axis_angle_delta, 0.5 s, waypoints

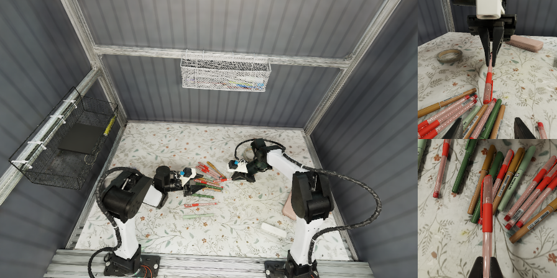R 356 -94 69, -12 68 -72, 99 15 -2, 8. L 323 60 84, 24 -96 -13, -97 -24 -1, 51. Camera -69 31 871, 63 0 -77, 4 -100 2

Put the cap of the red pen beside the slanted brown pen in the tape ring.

right position: -1.0 0.5 2.1; rotation: 0.66 -0.15 0.74 3.7; gripper: 0.0
left position: 0.6 -5.9 -0.2; rotation: -0.65 -0.01 -0.76 2.8; gripper: 5.0
